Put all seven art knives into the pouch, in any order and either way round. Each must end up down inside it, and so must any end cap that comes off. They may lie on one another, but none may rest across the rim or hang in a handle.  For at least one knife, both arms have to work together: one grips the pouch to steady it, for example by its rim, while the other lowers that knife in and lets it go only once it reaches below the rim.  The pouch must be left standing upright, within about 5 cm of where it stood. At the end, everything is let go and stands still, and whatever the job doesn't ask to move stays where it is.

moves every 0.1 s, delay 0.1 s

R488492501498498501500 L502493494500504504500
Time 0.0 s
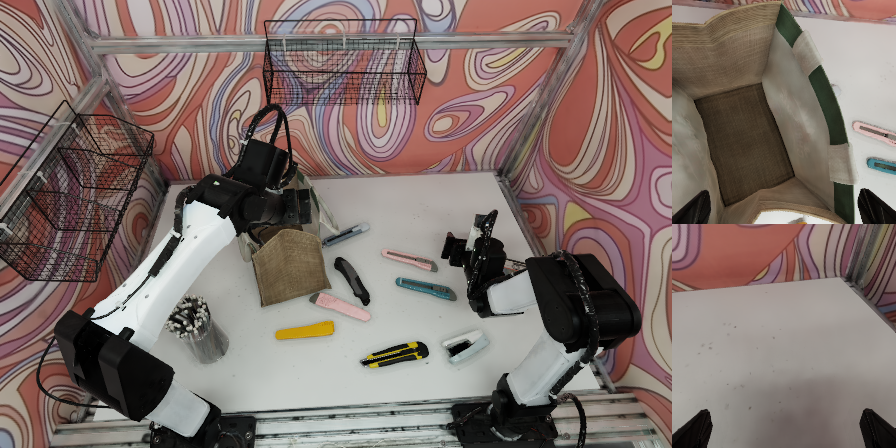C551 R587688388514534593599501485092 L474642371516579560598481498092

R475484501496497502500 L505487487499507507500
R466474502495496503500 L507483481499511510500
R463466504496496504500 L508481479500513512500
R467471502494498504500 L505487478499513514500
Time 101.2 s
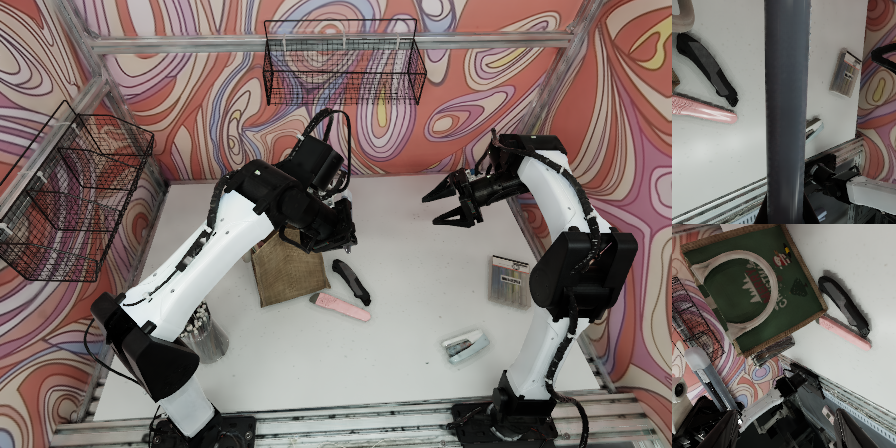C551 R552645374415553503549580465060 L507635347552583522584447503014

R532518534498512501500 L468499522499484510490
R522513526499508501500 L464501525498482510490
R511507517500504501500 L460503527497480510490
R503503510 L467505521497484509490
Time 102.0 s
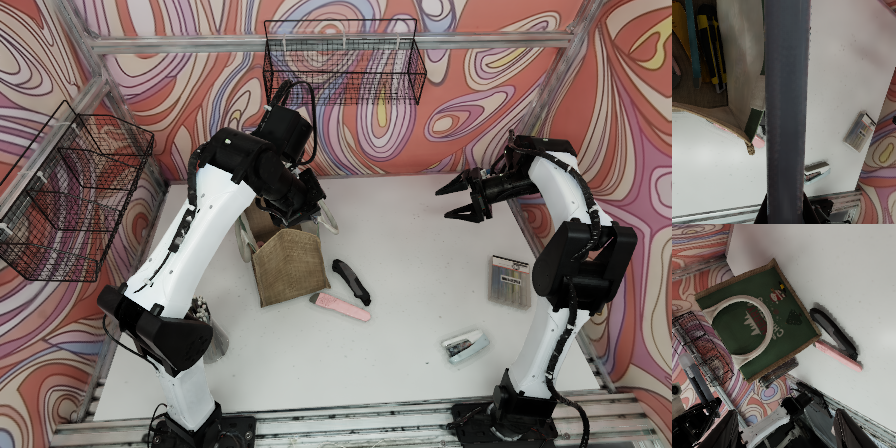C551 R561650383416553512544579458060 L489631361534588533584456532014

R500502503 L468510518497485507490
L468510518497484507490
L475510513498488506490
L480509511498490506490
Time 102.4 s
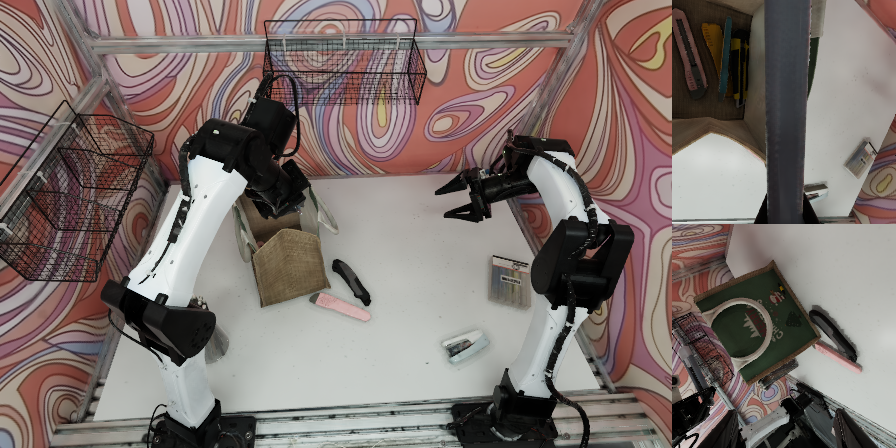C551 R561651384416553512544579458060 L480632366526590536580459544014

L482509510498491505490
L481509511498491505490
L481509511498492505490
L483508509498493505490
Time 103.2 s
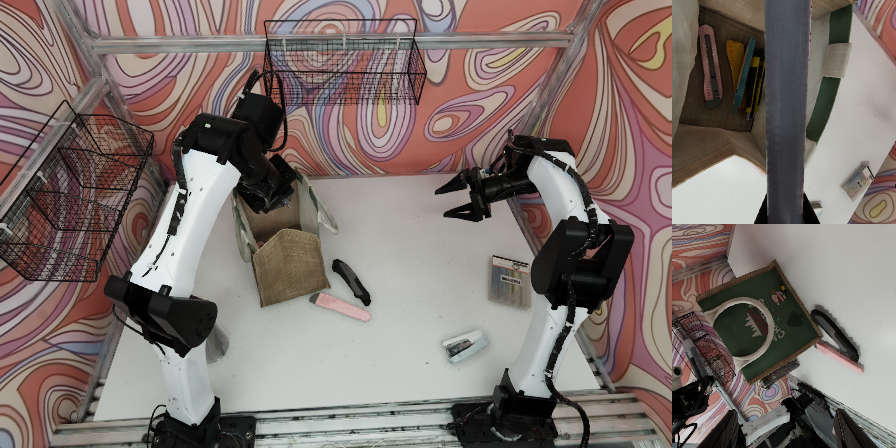C551 R561650384416553512544580458060 L473633371520591537574461555014

L489508505499495505490
L491507504499497505490
L492507503499498504490
L493507503499498504490
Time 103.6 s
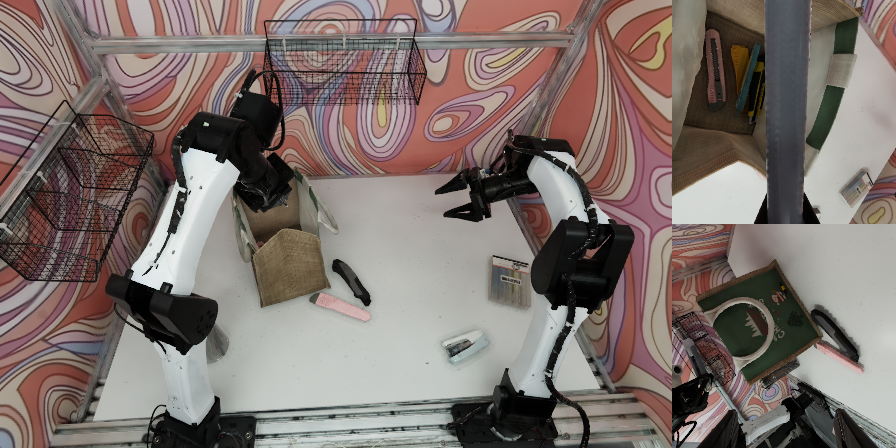C551 R561650384416553512544580458060 L472633371518591537573462557014

L493507503499498504490
L494507502499498504490
L495507502498499503490
L497507501
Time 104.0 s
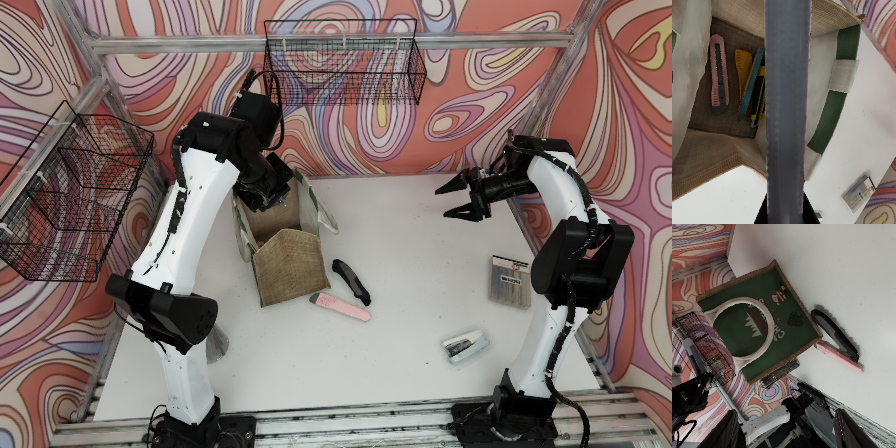C551 R561650384416553512544580458060 L471633372516591538573463558014

L499505500
hold
L501499498
L501499498
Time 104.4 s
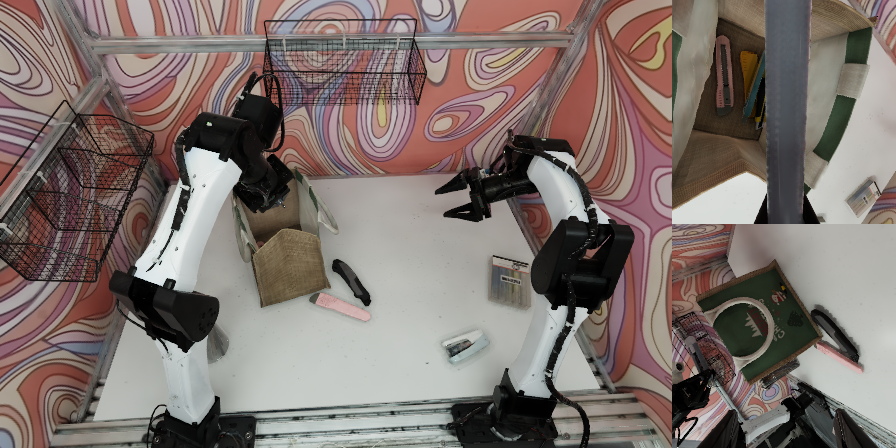C551 R561650384416553512544580458060 L470635372514592536573466559014

L501499499
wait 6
L502504502498499497490
L503510505496499495490
L505515507494498493490
L505520510492497492490
L507523512492497492490
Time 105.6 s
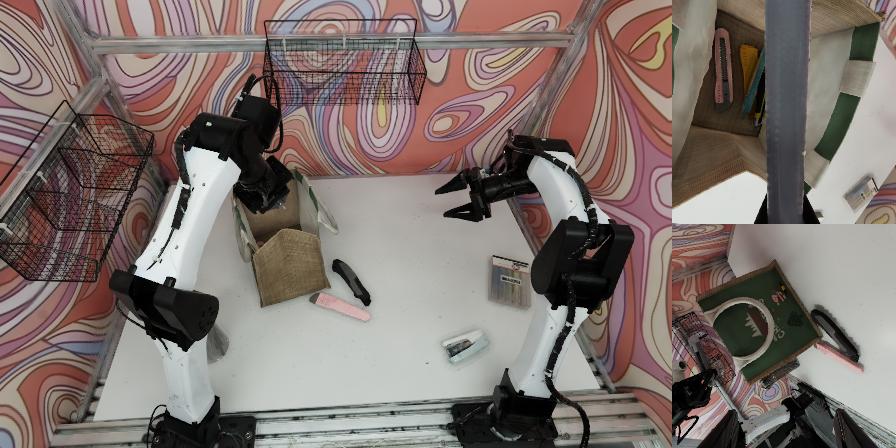C551 R561650384416553512544580458060 L471637372517593533572465561014

L508523513492498491490
L508522512492498491490
L507522512492498491490
L507525511491498491490
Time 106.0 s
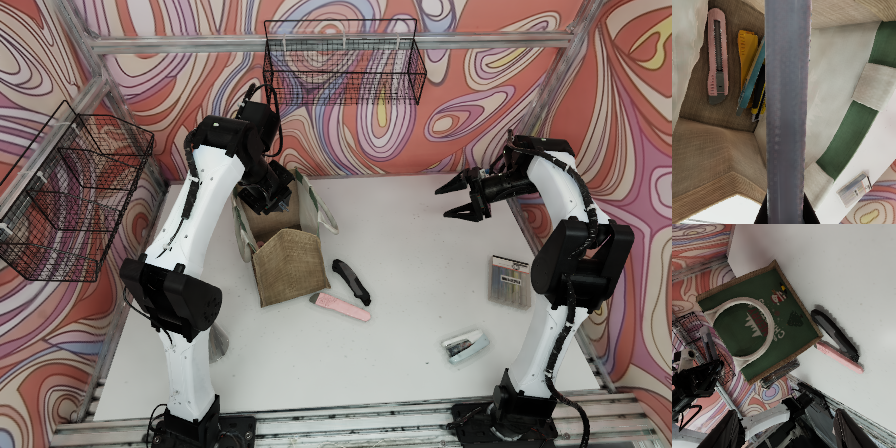C551 R561650384416553512544580458060 L472644376523594525567466566014

L507527511491499492490
L506529510491500492490
L506531509491501493490
L504532507492501494490
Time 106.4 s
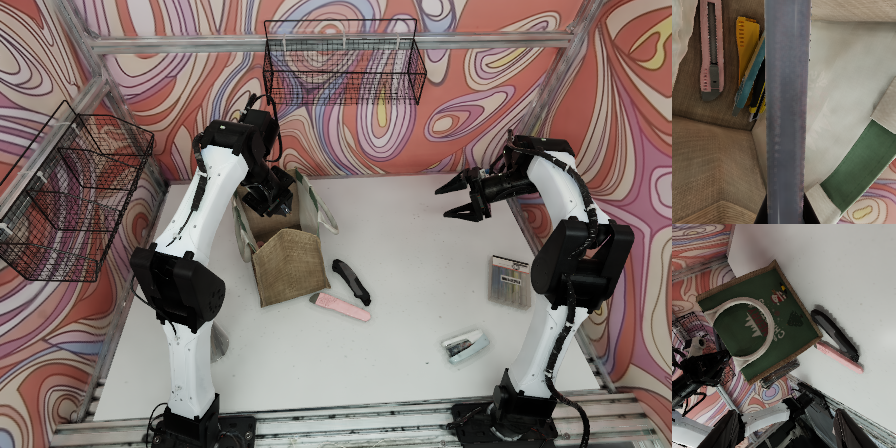C551 R561650384416553512544580458060 L472652378528595517564469570014

L504532506493502495490
L503533505494503496490
L502533505495504496490
L502536504495504497490
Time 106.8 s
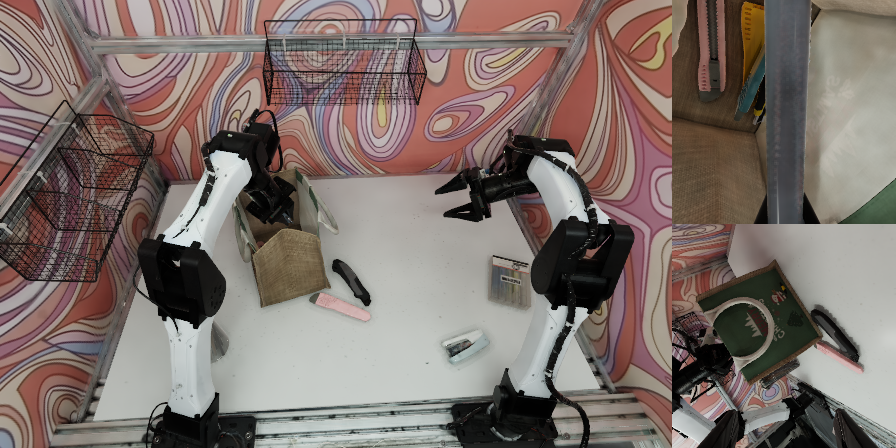C551 R561650384416553512544580458060 L472661379530595510564472572014

L502539503495504498490
L502543502495504501490
L503546502496503502490
L503535503497503502490
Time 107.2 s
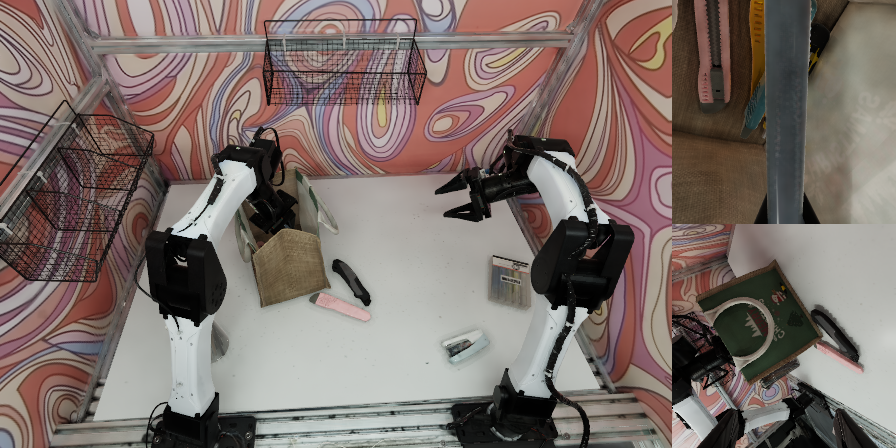C551 R561650384416553512544580458060 L472673378530595504565476572014

L501537503498502505490
L500538503499502508490
L499537500498502509490
L499537499498502511490
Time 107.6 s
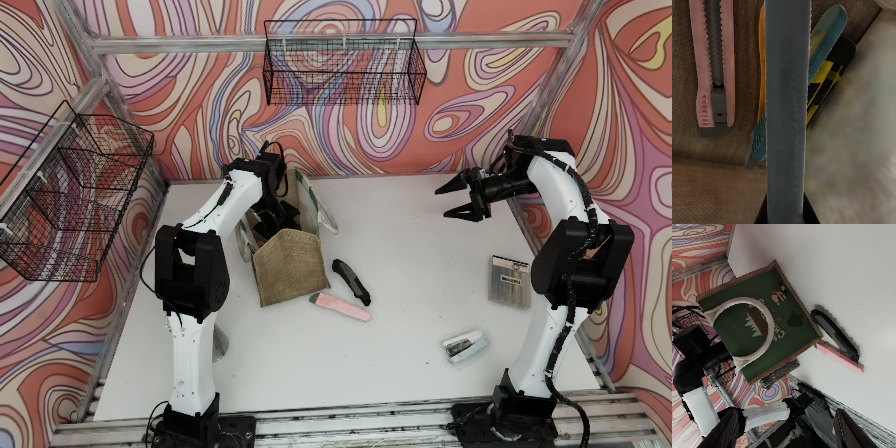C551 R561650384416553512544580458060 L472685379525597501567482572014

L497534499499502512490
L496527499499502511490
L495523499499501510490
L495520499499501509490
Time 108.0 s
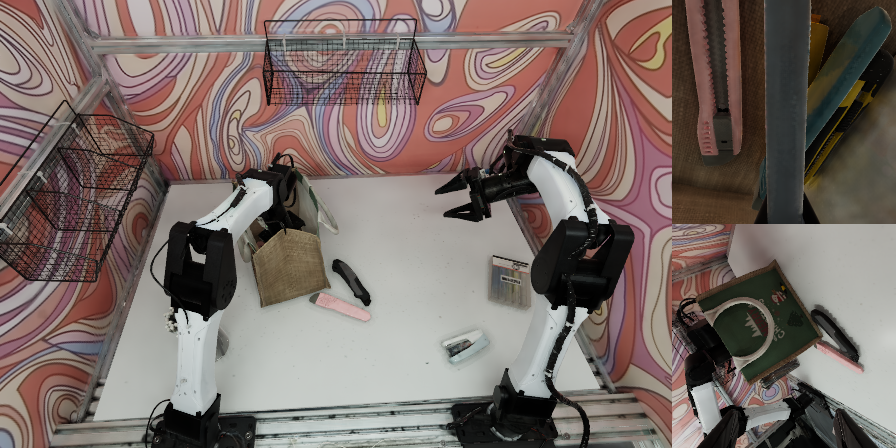C551 R561650384416553512544580458060 L471692379516599500571488570014

L495516498499500507490
L497512497499500505490
L498510497498500503490
L499508497498500503490
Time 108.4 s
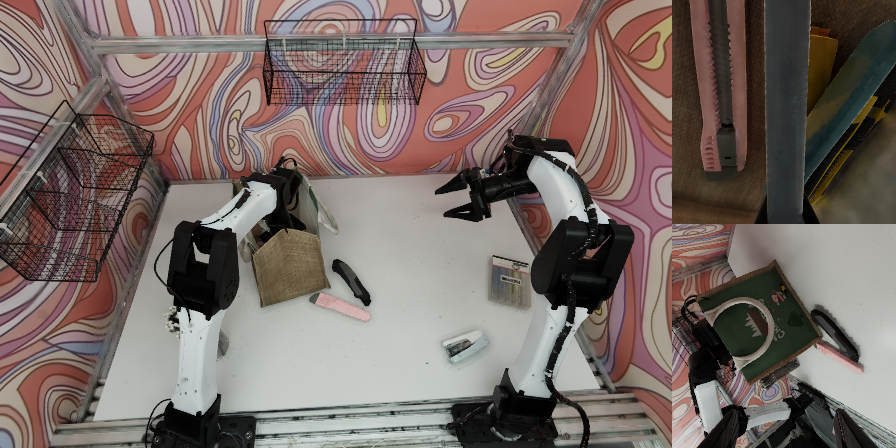C551 R561650384416553512544580458060 L470694379511599501572492569014

L500507497498500502515
L500507497498500502515
L500506497498500502512
L500505497
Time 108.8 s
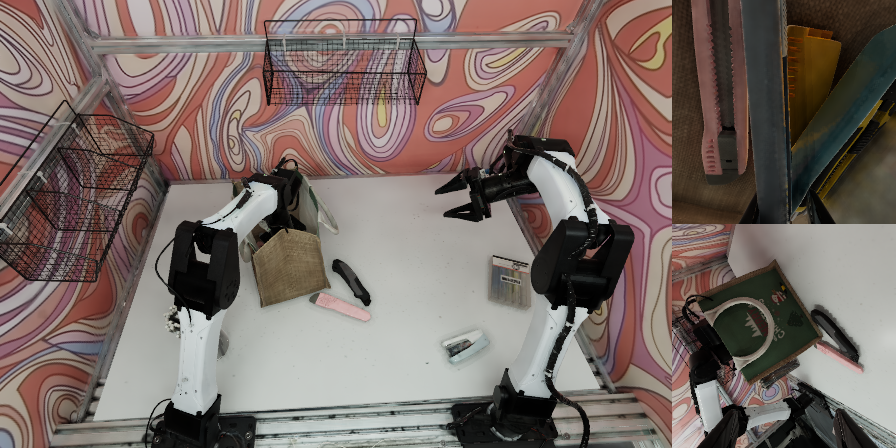C551 R561650384416553512544580458060 L470695379509600501572493569027

L501503497
L500502497
L500492497
L500482497
L500482498
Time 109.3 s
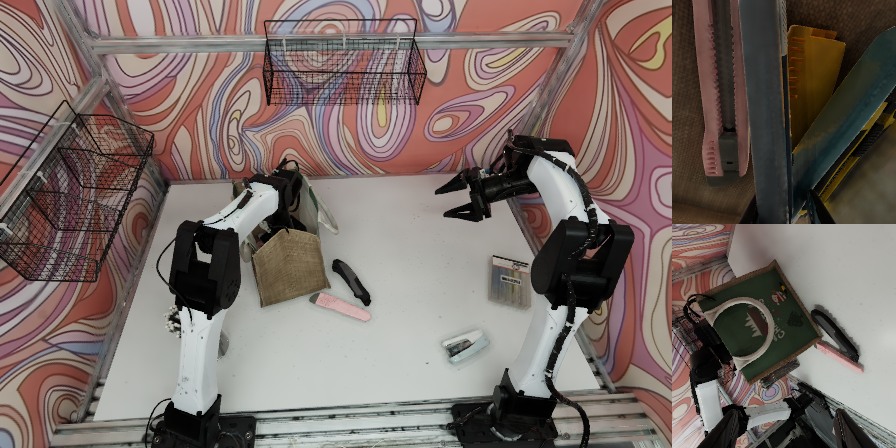C551 R561650384416553512544580458060 L470695379508600500572494569027

L500485499
L499490499
L499493499
L500493500
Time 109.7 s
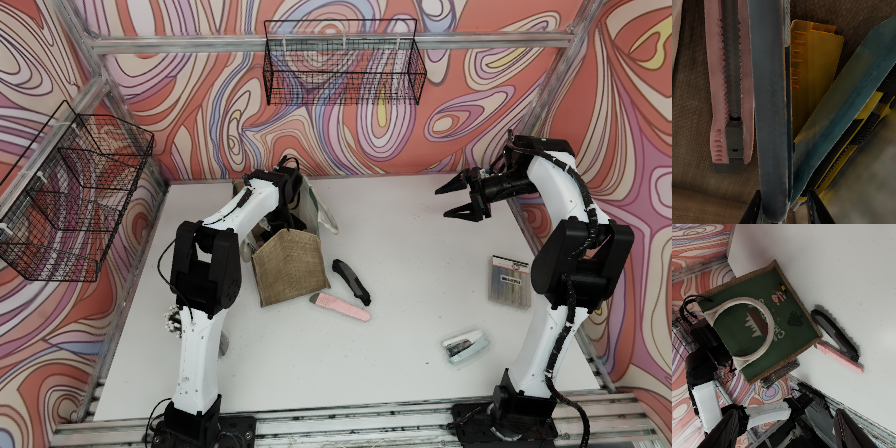C551 R561650384416553512544580458060 L470693378508600498572495569027

L500493501
L500493502
L501493502
L500494502
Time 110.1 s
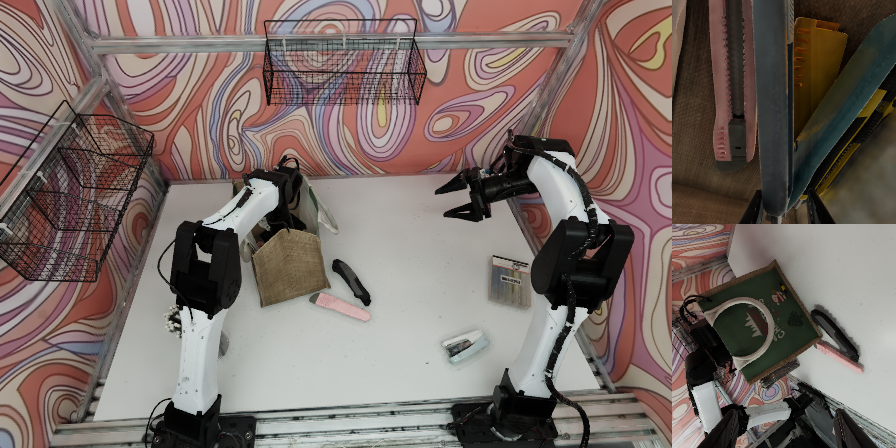C551 R561650384416553512544580458060 L470692378508600498572496569027

L500496501
L500496501
L500496501
L500497501
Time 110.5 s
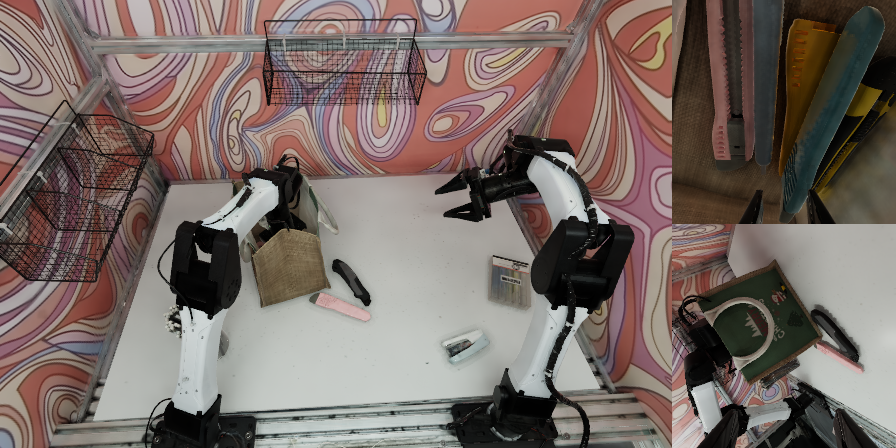C551 R561650384416553512544580458060 L470692378508600498572496569027

L500497501
L500497501
L500497501
L501497501
L501497501
L501497501
L500497501
L500497501
L500498500
hold
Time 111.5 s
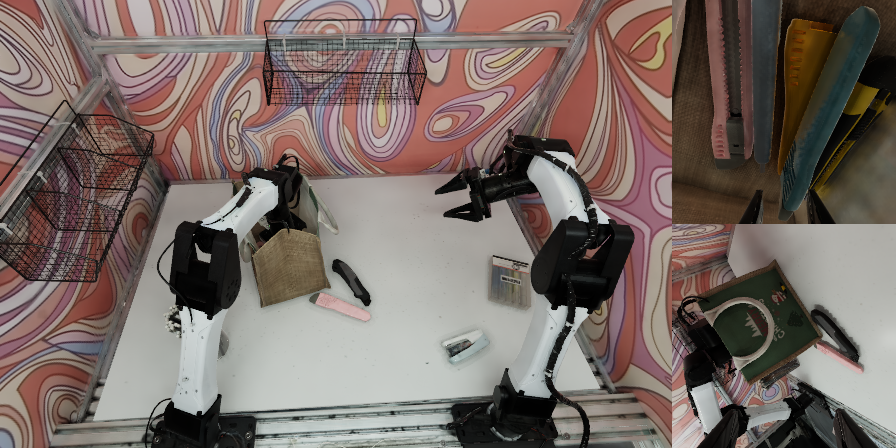C551 R561650384416553512544580458060 L470691378508600499572495569027

hold
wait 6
L499492500
L498482501500500499500
L497472502501501499500
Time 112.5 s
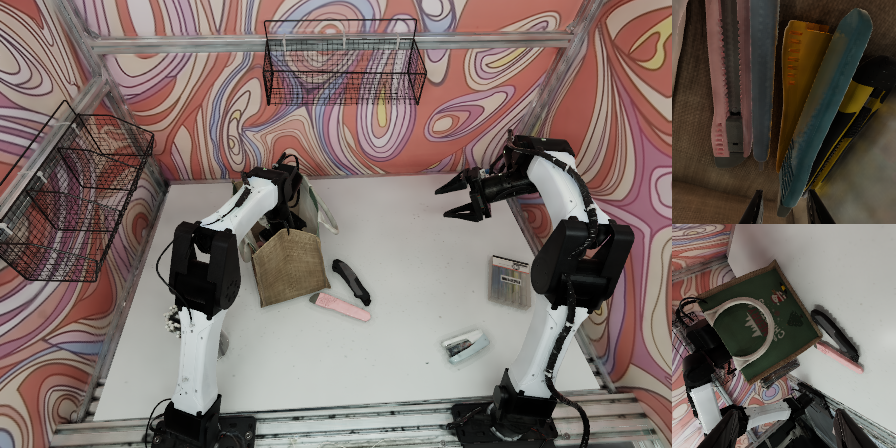C551 R561650384416553512544580458060 L470690378509600500572494569027

L497467501502501499500
L494466498502502499500
L492465496502503499500
L492464496503504499500
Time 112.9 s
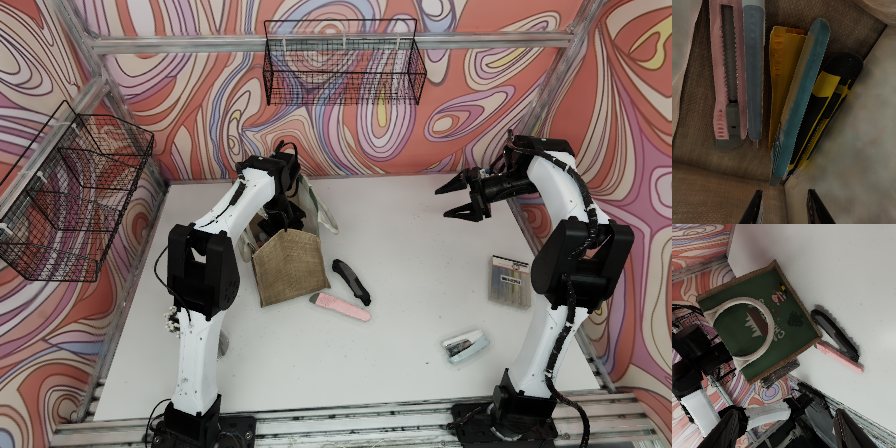C551 R561650384416553512544580458060 L470680380510599504573490568027

L493464496504505499500
L494465495505505500500
L495466495505505500500
L496467495505505500531
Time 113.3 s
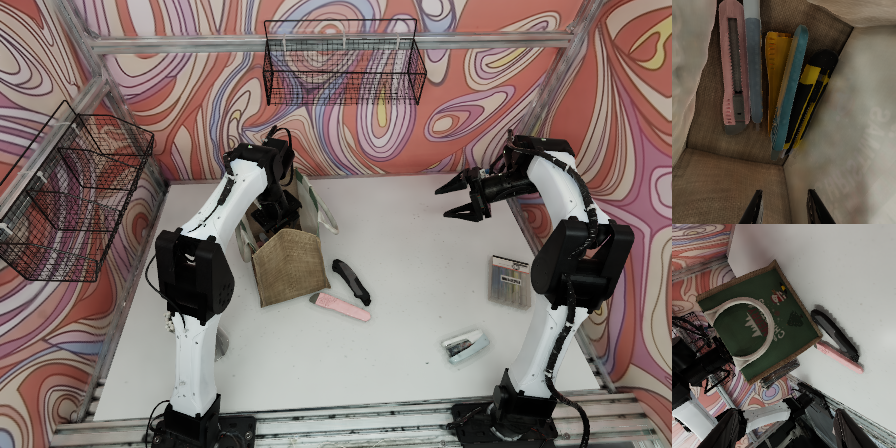C551 R561650384416553512544580458060 L470670379512599508575486565027

L496467494506506500531
L497468492506506500516
L498468491506506501500
L501467492507506501500
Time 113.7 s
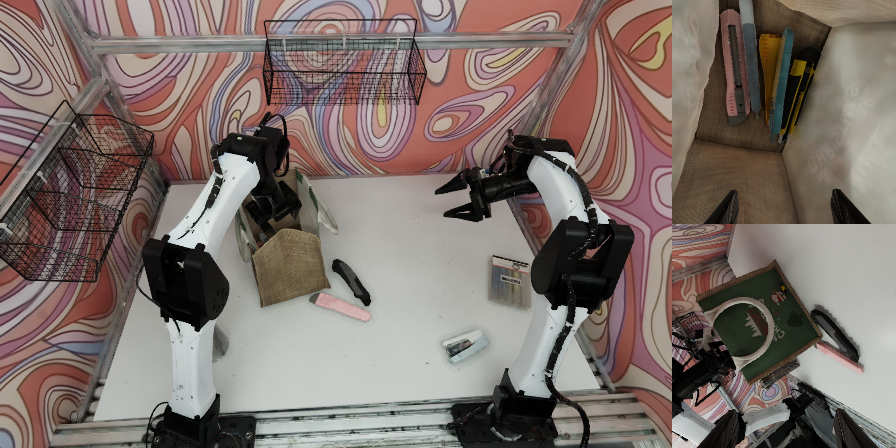C551 R561650384416553512544580458060 L469659377514598515577480560058

L502469491507505501500
L505471489507505502500
L507471487507506503500
L509472487508505503500
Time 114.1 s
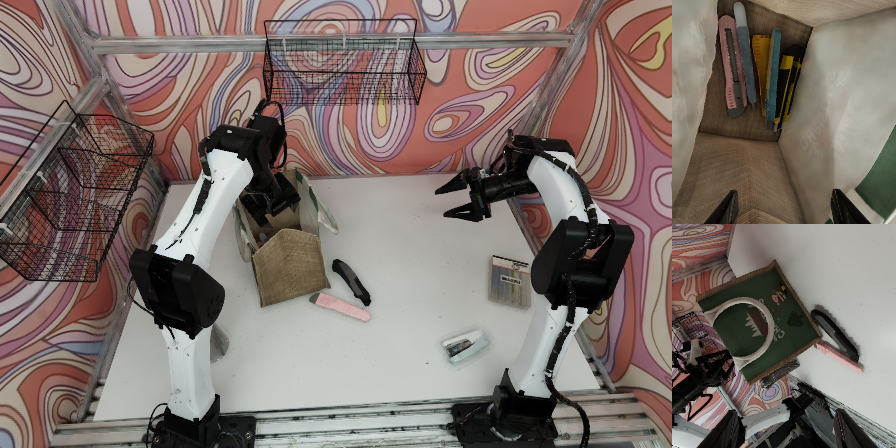C551 R561650384416553512544580458060 L470651374515597520579476556058

L509474486508505503500
L511476485507504503500
L513478484507504504500
L516482484507503504500
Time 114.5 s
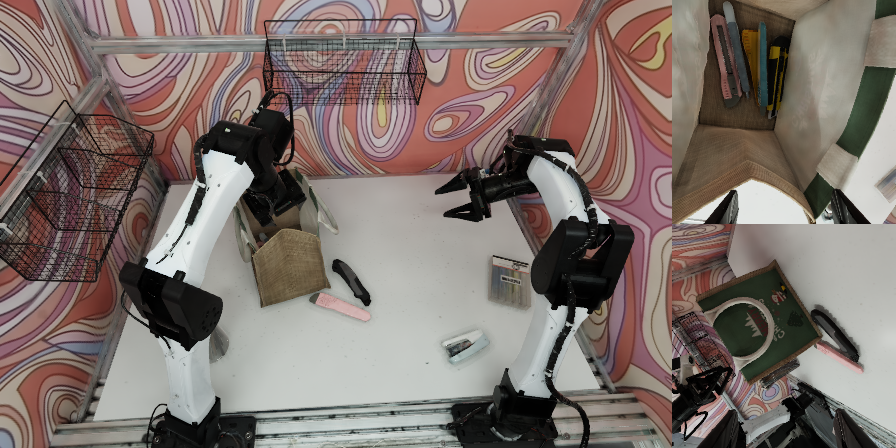C551 R561650384416553512544580458060 L474643369515595526583474549058

L517484484506502504500
L517487484506501504500
L517491485505500504500
L519495485505499505500
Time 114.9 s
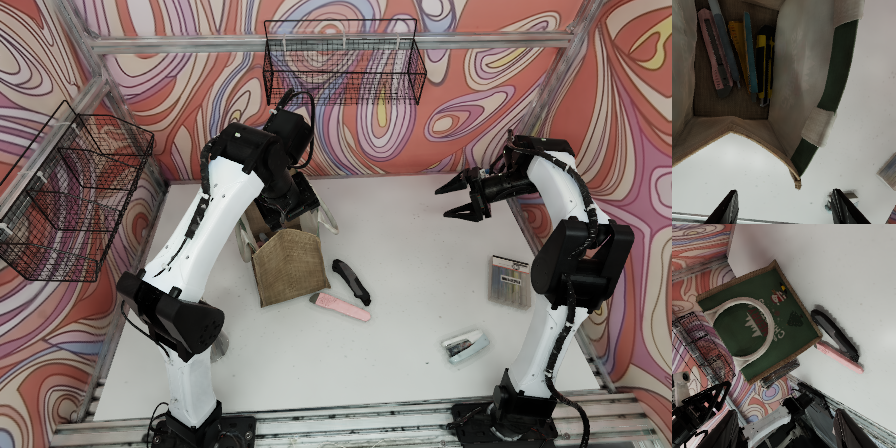C551 R561650384416553512544580458060 L481638363514594530586473543058

L520499485504499505500
L523505484503499506500
L525510483503499507500
L528516484502498508500
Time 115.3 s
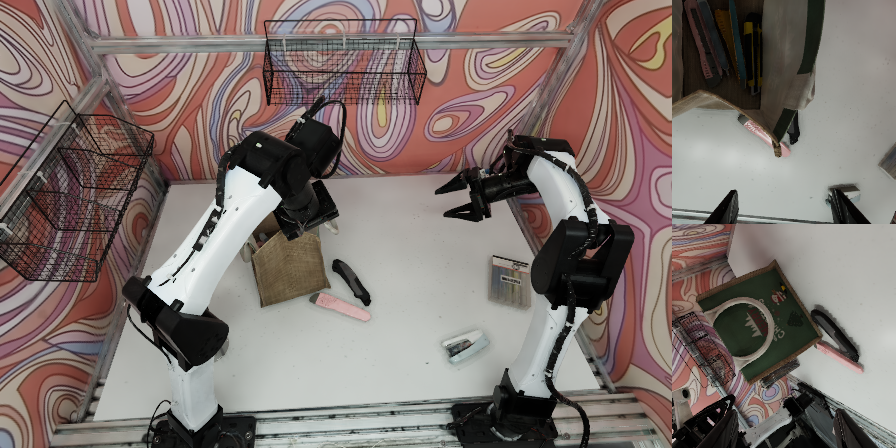C551 R561650384416553512544580458060 L490637356512594533589475539058

L530521486502498509500
L523519493501497508500
L523529498500497509500
L526536500499496510500
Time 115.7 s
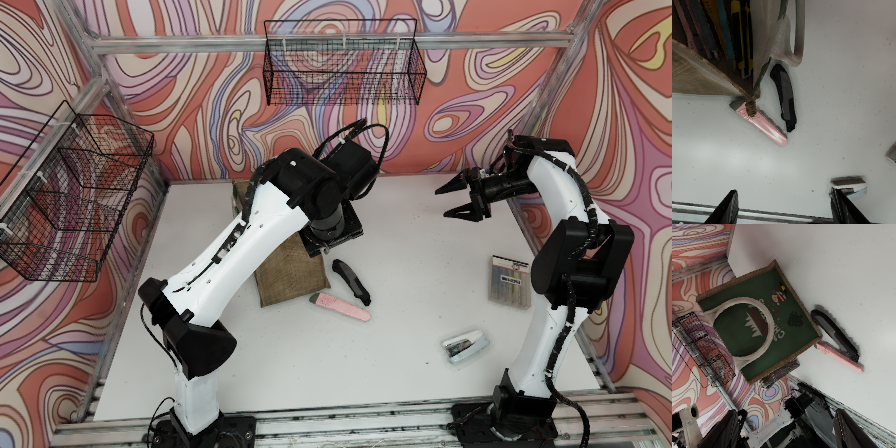C551 R561650384416553512544580458060 L500640349508594533591480536058

L523532501499497509500
L526536500499498509500
L526537501499497508500
L522531503500497507500
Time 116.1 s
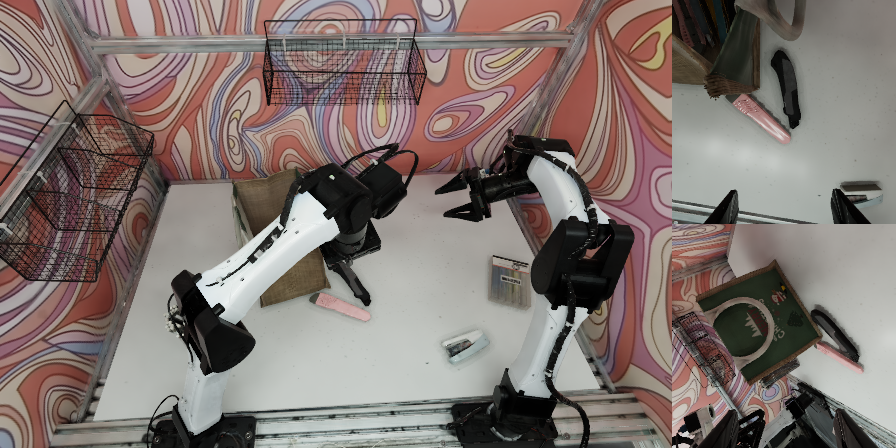C551 R561650384416553512544580458060 L507648347501595530592487536058

L523536503500497506500
L523539504499497506500
L518534505500497506500
L516540504498496506500
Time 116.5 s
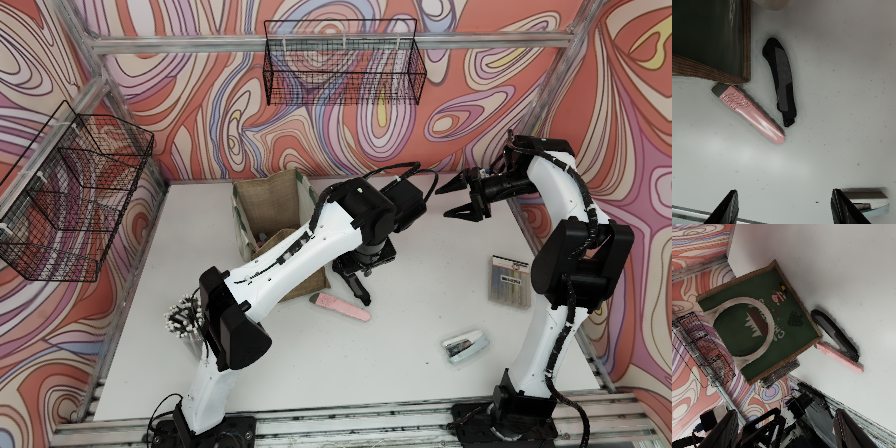C551 R561650384416553512544580458060 L514657346497596528592492538058

L515541505498496506500
L513543505497495505500
L511548504496495505500
L508550504495495505500
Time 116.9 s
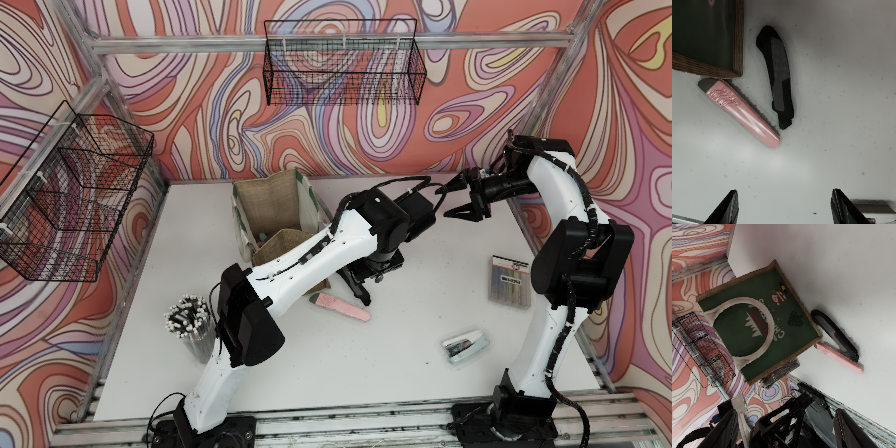C551 R561650384416553512544580458060 L518664347495596526591494540058

L507549504494495504500
L505546506494495502500
L503544506494495502500
L500540506494495502500
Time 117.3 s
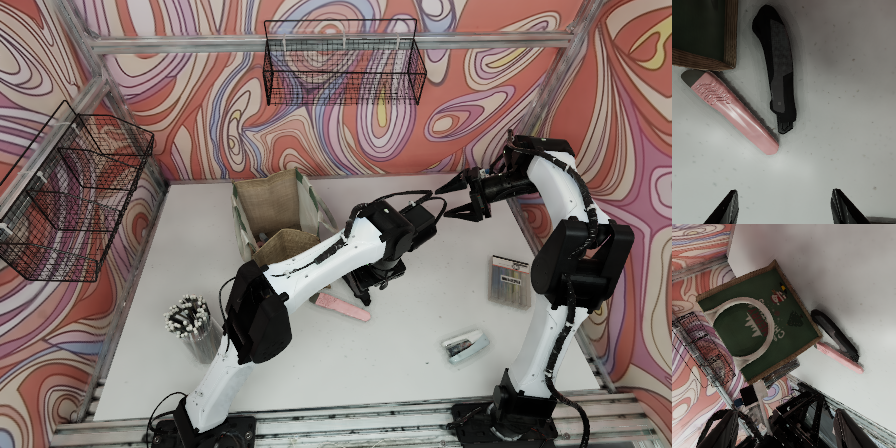C551 R561650384416553512544580458060 L519675347493597522590497543058

L500531506496496502500
L498529505496496502500
L498528504496496503500
L497529504496496503500
